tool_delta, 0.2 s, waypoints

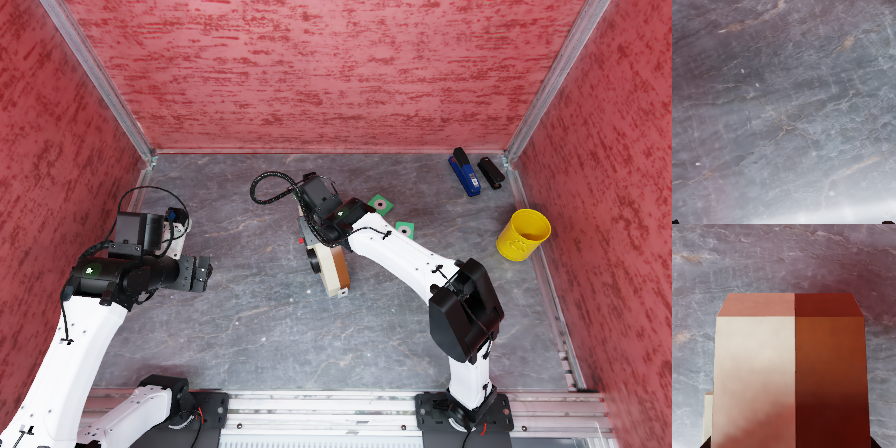R -44 763 465, -20 83 51, 93 0 36, 56. L -309 709 330, 7 88 47, 99 0 -15, 89. Camera 924, -1 85 52, 100 1 0

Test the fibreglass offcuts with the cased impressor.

R501499497500500500525 L500500500500500500499
